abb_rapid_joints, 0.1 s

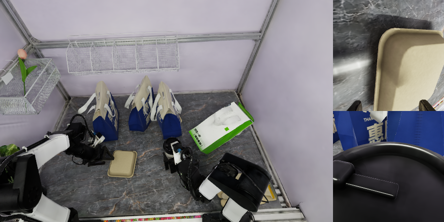R joints 47 95 11 67 24 7, 289 -99 76, 90 35 -27, 37 -93 1, 81. L joints 1 93 54 -50 34 -1, 266 213 60, 1 -56 -83, 4 -83 56, 61. Camera -88 -67 824, 64 -1 -77, -4 -100 -2
T_ROB_R: MoveAbsJ [47.3,95.2,11.3,67.1,24.2,6.8], vmax, fine, tool0;
T_ROB_R: g_MoveTo 80.6;
T_ROB_L: MoveAbsJ [1.5,92.8,54.2,-50.4,33.6,-1.1], vmax, fine, tool0;
T_ROB_L: g_MoveTo 60.9;

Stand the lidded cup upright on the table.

T_ROB_R: MoveAbsJ [47.3,94.8,11.2,66.4,23.8,6.4], vmax, fine, tool0;
T_ROB_R: g_MoveTo 94.6;
T_ROB_L: g_MoveTo 61.6;
